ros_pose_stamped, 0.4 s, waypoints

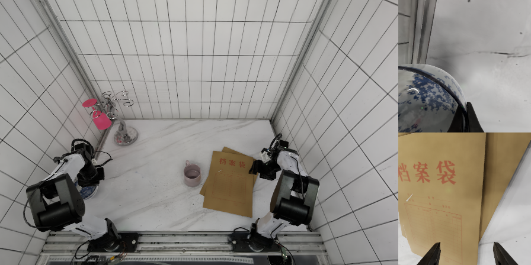R 288 -350 81, 18 31 -93, -18 -92 -34, 60. L 237 440 76, -1 15 -99, 37 -92 -15, 5. Camera -126 -59 899, 64 0 -77, 0 -100 0
right_pose: {position: {x: 0.2880, y: -0.3505, z: 0.0811}, orientation: {x: -0.977, y: 0.106, z: -0.073, w: 0.168}}
right_gripper: {position: 0.0601}
left_pose: {position: {x: 0.2371, y: 0.4397, z: 0.0760}, orientation: {x: -0.979, y: -0.189, z: -0.009, w: 0.077}}
left_gripper: {position: 0.0047}

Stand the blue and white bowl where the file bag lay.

right_pose: {position: {x: 0.2879, y: -0.3504, z: 0.0810}, orientation: {x: -0.977, y: 0.105, z: -0.072, w: 0.168}}
right_gripper: {position: 0.0602}
left_pose: {position: {x: 0.2394, y: 0.4394, z: 0.0881}, orientation: {x: -0.979, y: -0.190, z: -0.017, w: 0.077}}
left_gripper: {position: 0.0000}
